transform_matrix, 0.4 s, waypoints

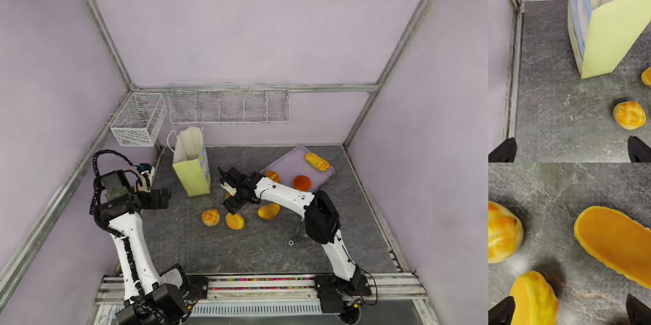R 319 98 94, 22 26 -94, 73 -68 -1, 96. L 264 387 267, 66 -3 -75, -6 -100 -1, 96. Camera -114 68 900, 64 -1 -77, -2 -100 0
right matrix: 0.643 0.732 0.224 0.319 0.685 -0.681 0.261 0.098 0.343 -0.015 -0.939 0.094; gripper: 0.096
left matrix: 0.746 -0.056 0.664 0.264 -0.046 -0.998 -0.032 0.387 0.665 -0.006 -0.747 0.267; gripper: 0.096

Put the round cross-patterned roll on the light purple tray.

right matrix: 0.625 0.741 0.246 0.258 0.690 -0.672 0.270 0.187 0.365 0.001 -0.931 0.082; gripper: 0.097
left matrix: 0.746 -0.056 0.663 0.264 -0.046 -0.998 -0.033 0.387 0.664 -0.006 -0.748 0.267; gripper: 0.097
